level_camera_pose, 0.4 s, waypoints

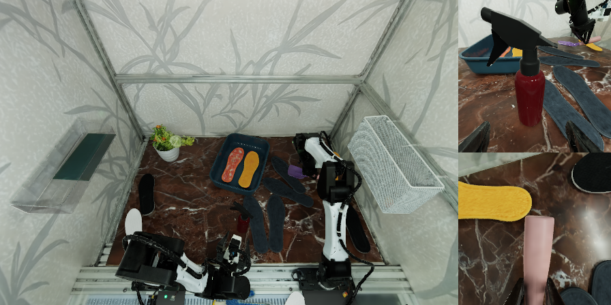R 417 825 542, 48 86 -13, -27 0 -96, 21. L 32 792 235, 32 18 93, 94 2 -33, 74. Camera 889, 0 77 64, 100 0 0
R604706386548586487473500404021 L508698309532518593594502467074

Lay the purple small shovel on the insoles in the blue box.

R577687390550585515524503403016
